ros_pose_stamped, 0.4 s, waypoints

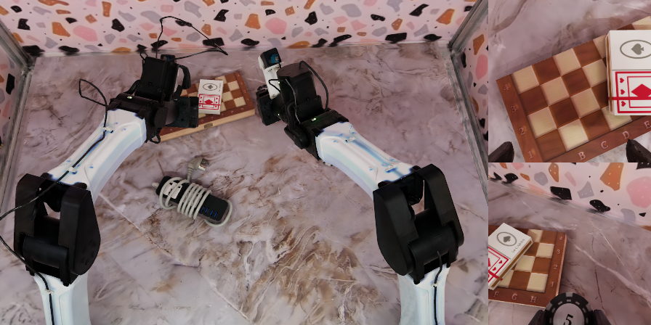R 552 -61 112, 75 33 -58, 40 -92 0, 38. L 532 155 83, 56 -6 -83, -10 -99 0, 85. Camera 26 -2 877, 42 0 -91, -3 -100 -1
right_pose: {position: {x: 0.5517, y: -0.0607, z: 0.1120}, orientation: {x: -0.869, y: -0.182, z: -0.449, w: 0.096}}
right_gripper: {position: 0.0382}
left_pose: {position: {x: 0.5319, y: 0.1552, z: 0.0828}, orientation: {x: 0.955, y: -0.050, z: 0.293, w: 0.015}}
left_gripper: {position: 0.0847}

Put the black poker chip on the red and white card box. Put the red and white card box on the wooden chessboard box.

right_pose: {position: {x: 0.5790, y: 0.0201, z: 0.1164}, orientation: {x: -0.855, y: -0.218, z: -0.456, w: 0.118}}
right_gripper: {position: 0.0256}
left_pose: {position: {x: 0.4776, y: 0.2311, z: 0.1107}, orientation: {x: 0.952, y: -0.052, z: 0.302, w: 0.019}}
left_gripper: {position: 0.0863}
